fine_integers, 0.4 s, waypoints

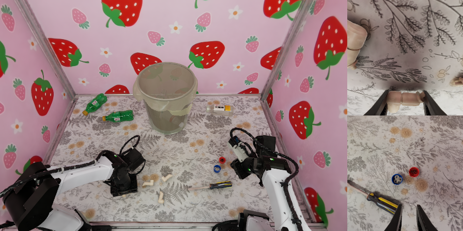R 229 -290 114, 47 28 -84, 50 -87 -1, 23. L 158 158 20, -2 0 -100, 19 -98 -1, 48. Camera -146 -43 875, 64 0 -76, -1 -100 -1
22917,-28955,11362,-27741,-7419,-8267,2319,15840,15781,2046,-31241,-2954,338,4814

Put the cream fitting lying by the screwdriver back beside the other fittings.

22934,-28958,11387,-27740,-7423,-8286,2196,15837,15789,2128,-31255,-2955,203,6632
